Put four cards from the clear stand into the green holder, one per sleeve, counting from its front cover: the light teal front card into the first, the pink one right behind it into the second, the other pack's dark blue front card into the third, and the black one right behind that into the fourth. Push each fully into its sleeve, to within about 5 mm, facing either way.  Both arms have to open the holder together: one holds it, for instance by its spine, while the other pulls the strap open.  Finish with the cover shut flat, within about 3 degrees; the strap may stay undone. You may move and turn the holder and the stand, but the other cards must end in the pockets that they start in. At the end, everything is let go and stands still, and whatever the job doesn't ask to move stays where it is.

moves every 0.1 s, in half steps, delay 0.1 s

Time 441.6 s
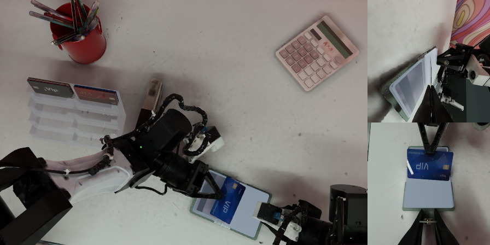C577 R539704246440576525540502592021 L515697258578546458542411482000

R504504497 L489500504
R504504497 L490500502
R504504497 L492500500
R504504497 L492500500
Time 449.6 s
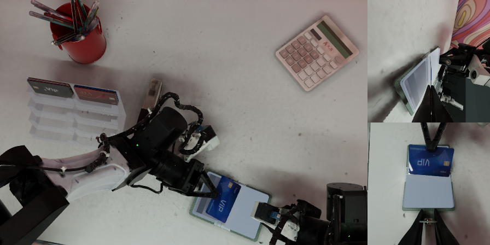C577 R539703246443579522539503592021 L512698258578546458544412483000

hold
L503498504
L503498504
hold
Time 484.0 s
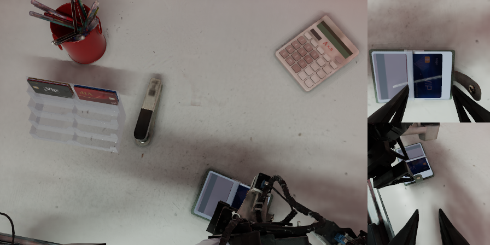C577 R559692238451575544568502573037 L528703247513595529593499462075

L501494494
L501494494
L501492494
L501490496
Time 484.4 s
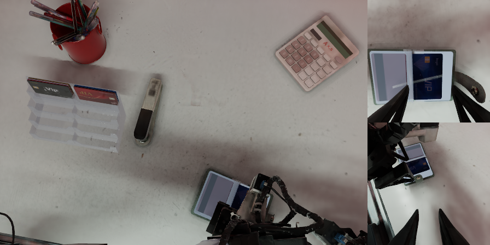C577 R559692238451575544568502573037 L528703247513595530593499463075

L499490496
L500490498
L502488500
L504490499
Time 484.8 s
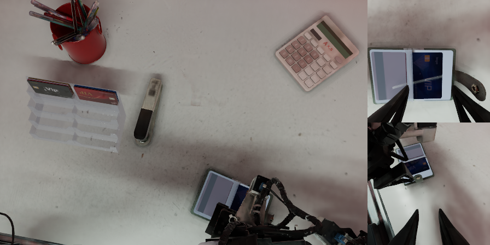C577 R559692238451575544568502573037 L527703246514594530593498462075

L502494500
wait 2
L504502499
L506504499
L506508499
L506512499
L506512497
L506510499
L506512499
L506512497
L506512499
L506512499
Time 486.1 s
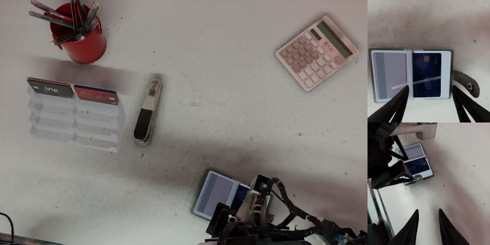C577 R559692238451575544568502573037 L528702246515594530593498462075

L504512499
L502512498
L502512498
L500510498
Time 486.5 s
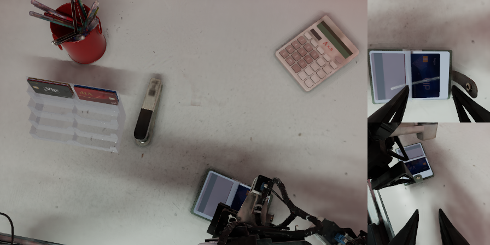C577 R559692238451575544568502573037 L528703246515594530593497462075

L500506500
hold
hold
hold
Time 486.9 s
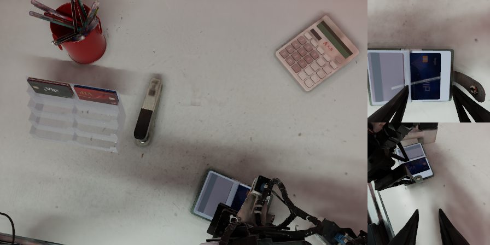C577 R559692238451575544568502573037 L528704246515594530592498462075

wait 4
L498500500498500500495
L498500500498500500495
L500500500498500500494
hold
L502500500500500500494
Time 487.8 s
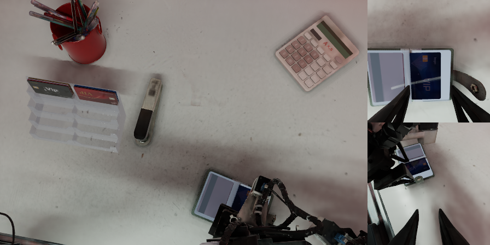C577 R559692238451575544568502573037 L528704246515594529592497462069

L502500500500500500495
L502502500500500500493
L502502500500500502494
hold
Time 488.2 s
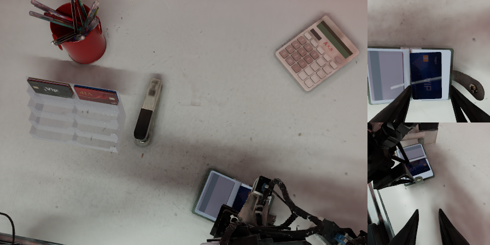C577 R559692238451575544568502573037 L529704246515595529592497462066

hold
hold
L496502501
L496502501
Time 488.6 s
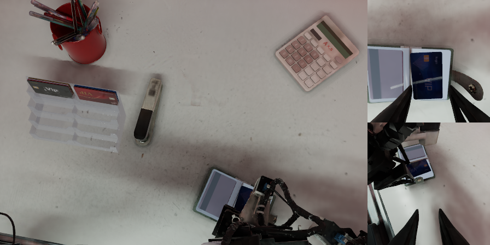C577 R559692238451575544568502573037 L529704246515595529592497462063

L496502501
L496502501
L496502501
L496502501
L496502501
L496502501
L496502501
L496502501
L496502501
L496502501
L496502501
L496502501
L496502501
L496502501
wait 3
L498500500
L500500500
L502500500500500500493
L504500499500500500493
L504500499500500500492
L506500499
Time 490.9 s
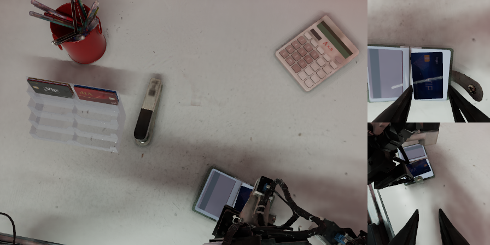C577 R559692238451575544568502573037 L529704246514595529592498462061

L506500497500500498490
L506500497
L506500499500500498491
L507500497498500498492
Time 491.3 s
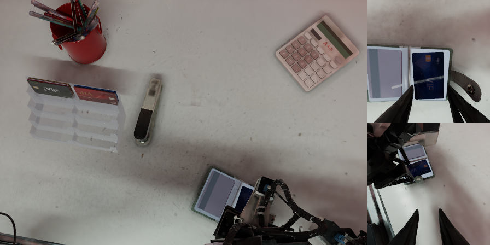C577 R559692238451575544568502573037 L529704246514594530592498462057

L506500499498500498493
L506498499498500498494
L506498499498500498504
L506498499
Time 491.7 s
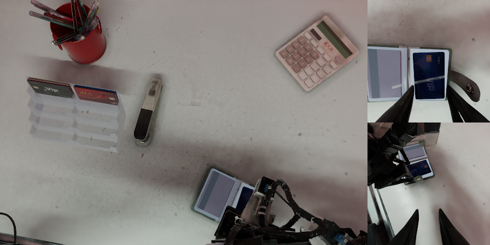C577 R559692238451575544568502573037 L529704246514595530592499462056

L506498497
L504498497
L504498497
L504498497
L504500497
L504500497
L504500497
L504500497
L504500497
L504498497
L504500499
hold
hold
hold
hold
L504498499
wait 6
L502494500495500485490
L500488500489500474490
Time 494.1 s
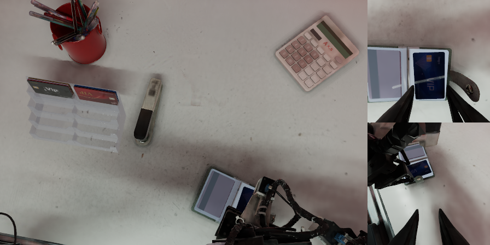C577 R559692238451575544568502573037 L530704245514595529592498462055

L500484498484500460490
L500482498481502457490
L498480498481502457490
L498480498482502459490
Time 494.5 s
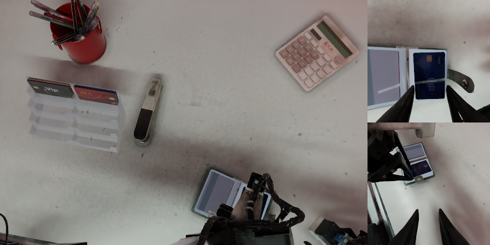C577 R559692238451575544568502573037 L530702246531592523591478463055

L496478499482502459490
L494478499482502459490
R487500507505488507500 L492476500482502459490
R474500513511476514500 L490476500482502459490
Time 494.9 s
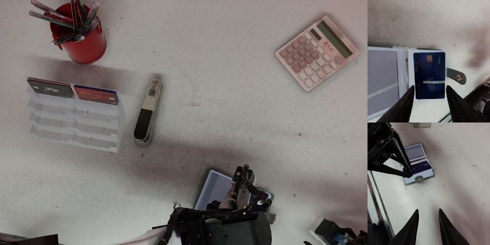C577 R559692238451575544568502573037 L529701246550585514583456466054

R461500522516468521506 L490476500482500459490
R451496530523462526506 L488474500481500457490
R448492535527466523505 L488476500482498459490
R450490534527472521500 L488476500483498463490
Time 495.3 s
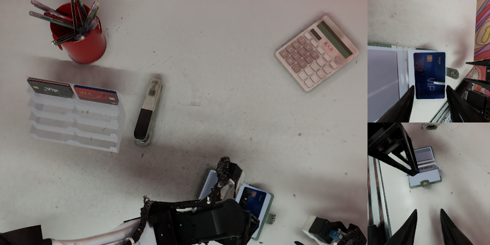C577 R554695239438569537557508582043 L528699246567574506572437471054

R457488531526480517500 L490480500486498470490
R465490527520486517500 L492482500487498476490
R470490524515492515500 L492482500490500480490
R471490520511494514500 L492484500492500481490
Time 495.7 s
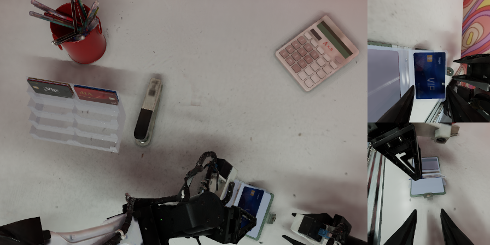C577 R548695242430563534547503588044 L527697247578563502562425477054

R475490517509496513500 L491486498495500483490
R474490515507496513500 L493488497495500485490
R476492515505496513500 L493490497495500487490
R476492513505496513500 L494490501495500487490
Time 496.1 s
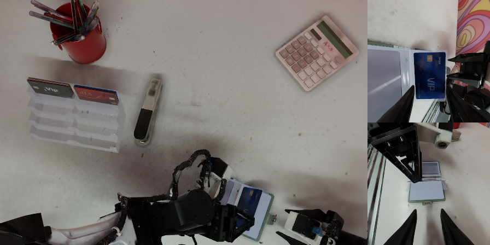C577 R545696244428560534544502590044 L526696247582558499556420480054

R482492510505498513500 L496492501498500490490
R487490509504500511500 L496494503500500492490
R491490506502500510500 L496494503
R491490504502500510500 L496496503
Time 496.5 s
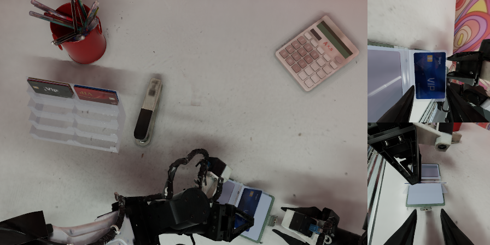C577 R544696245427559534543502590044 L526696246584555497553417482054

R490490502502498510500 L497496505
R490490502502498510500 L497496505
R492490502502498508500 L497496505
R494492501 L499496504
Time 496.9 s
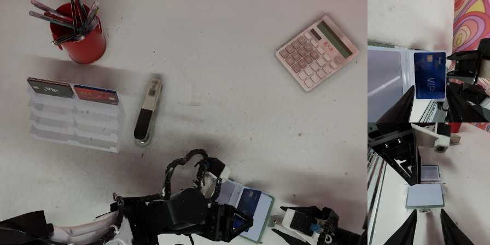C577 R543695245425557534543503590044 L525696246585553497552417482054

R496494503 L499498504
L501498504
L501498504
L501498504
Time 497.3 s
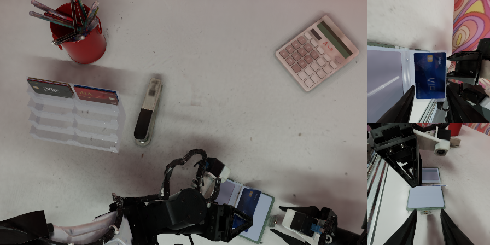C577 R543695245424555534543503590044 L525696246585553497552416482054

L501498504
L501498504
L501498504
L501498504
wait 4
R485504505502498498500
R469506510502494498500
R462510513
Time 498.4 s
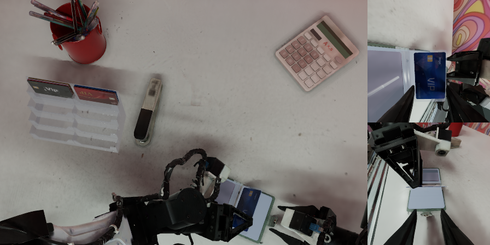C577 R540694246422555532540503592044 L525696247585553498552416481054

R468514514
R476518515497506496500 L502496500500500500514
R479516518499508496500 L502496500500500500507
R491514516501510494500 L502494498500500500518
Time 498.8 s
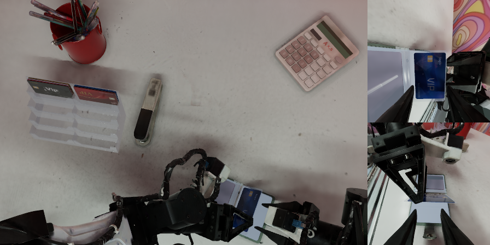C577 R534695247421554529536503593044 L525696247585553498552417481060

R500514510499510494500 L504492497500500500511
R510512508501510494500 L489478498500500500508
R509512506501506494500 L477462496
R509512502501504494500 L467436496
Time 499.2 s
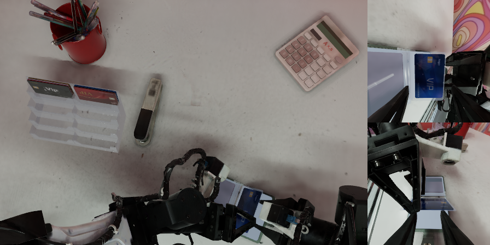C577 R533695249421554530538504592044 L525693247585552499551416481074

R508512500501504494500 L458430496
R508512500501504496500 L460452493497502507500
R506508499 L457462490494502511500
R502504502 L455464488492504514500
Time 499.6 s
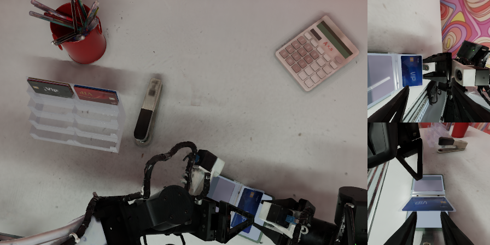C577 R533696248423555531539503592044 L521679249587549502548415480074

L459462488492504512500
R487496507499500494500 L447468502503500514492
R473494507494500491500 L436484516512496520492
R466490513493500487500 L425496525517492523500
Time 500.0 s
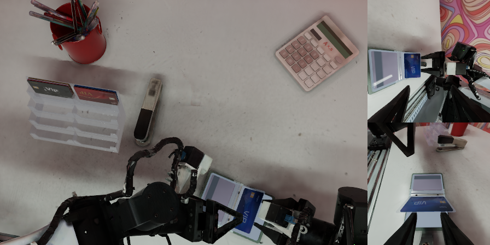C577 R532697248424557531540503592044 L515672249586551503550416480069

R464484523495504485500 L417504532521488526492
R464482535499506484500 L411510536524486528492
R464482537499508484500 L411520534524486530500
R464486537499508486500 L407526534525484532492
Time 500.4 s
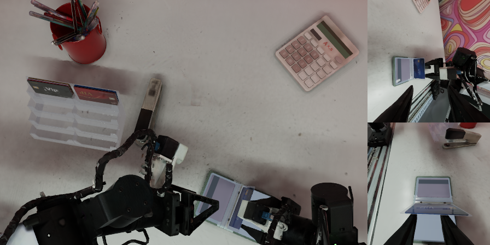C577 R525697249428565526537504593044 L503666256582555517558423472059

R463492540497508486500 L405526535525484534492
R462494538500508488500 L407526534523484532500
R462496538502508491500 L407522536523484532492
R463498540505508495500 L405524537523484532492
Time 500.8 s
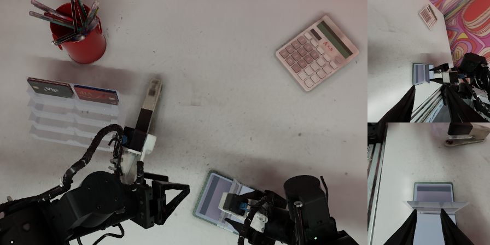C577 R519698251434571524538505592044 L491665263574559533567433468048

R465500539506506499500 L409524534523486532495
R465498541508504500500 L407522534523486532492
R465494541511504504500 L409520534523486532492
R465492539511502504500 L413520533522486530495
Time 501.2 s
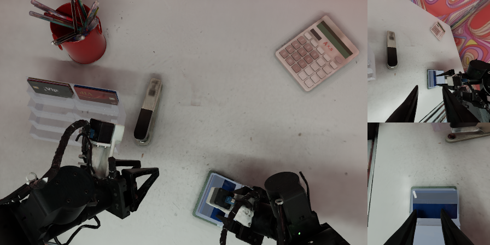C577 R516701252436574523540506592044 L480663269565560546575444466039

R485468529511502504500 L413520533522486530492
R505448517509502504500 L411520534523486532492
R520436506509502502500 L415518533522486530495
R540436496509500502500 L417516532522486530492
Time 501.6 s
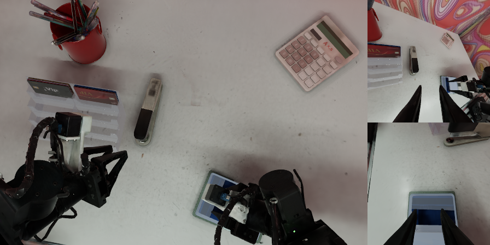C577 R515698254436572526541504591044 L465662276553558562585458467029

R556446483504496501500 L417514534522486530492
R562460472500494502500 L421514534520488529495
R565472459498490502496 L423512533519488527492
R565480449498486502500 L427510532521490526492
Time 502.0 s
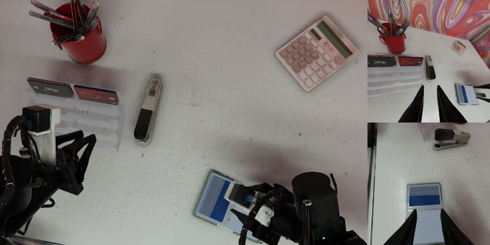C577 R525691254437571532546501589043 L454661282541555573591471471019

R568488442496486503500 L431506534523492524495
R561500437494484501500 L432498540527492523494
R555510436494482501500 L435490543528494521494
R544512441494480501500 L443486542528496519500
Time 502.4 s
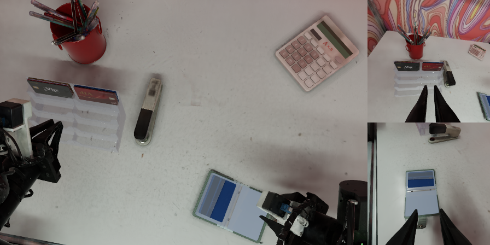C577 R538690250439572533548500588041 L439662288525551582597486479008

R521532451493480495500 L450490548530498517500
R501552461489480488500 L454498556530500517500
R490544471490484490500 L476500543523504512500
R495526485497490493500 L495514548520506508494
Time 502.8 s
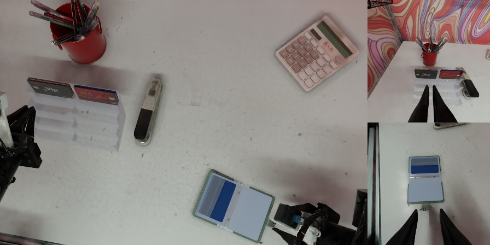C577 R543695244440576526543503590041 L427663295514544589599497486006

R500506500503496495500 L510520553519508504494
L512518542516508501500
R499502496 L515518544514506497500
R497502494 L516506542516506497500
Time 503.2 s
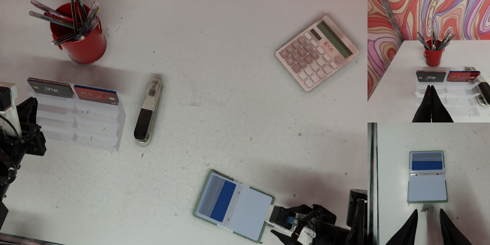C577 R543697244442577525542502591041 L427671301513544589599502485000

R497500494 L514502542516506497500
R497500494 L515502538513506495500
R499500496 L517494533513506495500
L514492532513504495500
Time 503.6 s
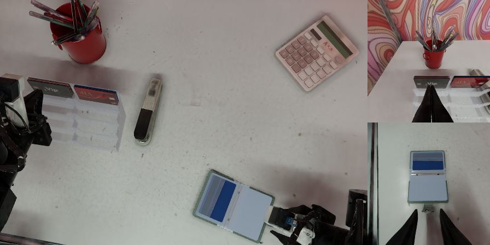C577 R543697244442577525541501591041 L427674307513541590599502484000

R499500496 L515490524511504496500
L512486522509504496500
L512486522509504496500
L513488524507504497500
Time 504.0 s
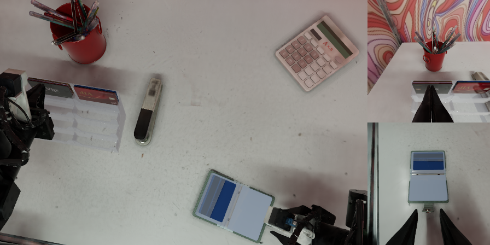C577 R543697244442577525541502591041 L427676309513540591599503484000

L513488526507504497500
L514482528509504496500
L513478524509504496500
L512476518509504496500
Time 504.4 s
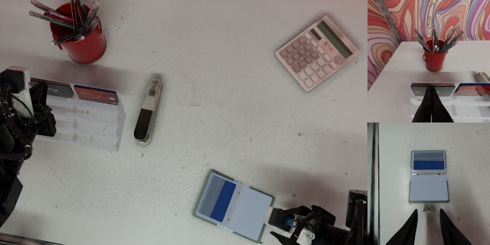C577 R543697244442578524541502591041 L428677311513541590599502485000

L513476514509504496500
L512478512509504496500
L512478512509504496500
L512480512507504497500
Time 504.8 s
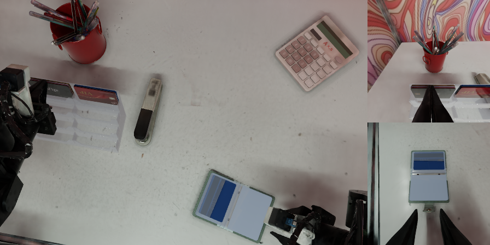C577 R543697244442578524541502591041 L428676312513540591599503485000

L512484510506504497500
L509490506
L506496501
L502502500
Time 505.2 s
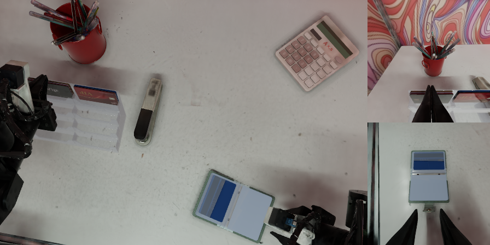C577 R543697244442578524541502591041 L429674313515537592599503483000

hold
hold
hold
hold
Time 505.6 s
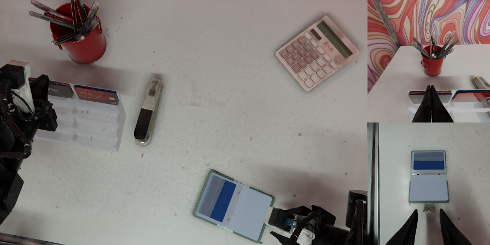C577 R543697244442578524541502591041 L429674313516537592598502482000

L498504498
L498508498
L498510498
L500512498
L499510496
L497508496
L497508494
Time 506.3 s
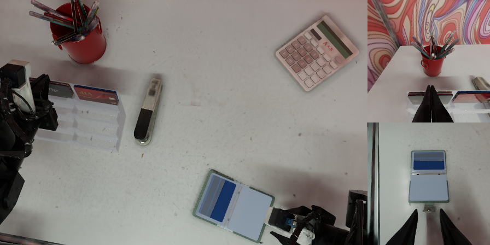C577 R543697244442578524541502591041 L429674314516537592598502483000

L497510494
L499512494
L499512494
L498512492
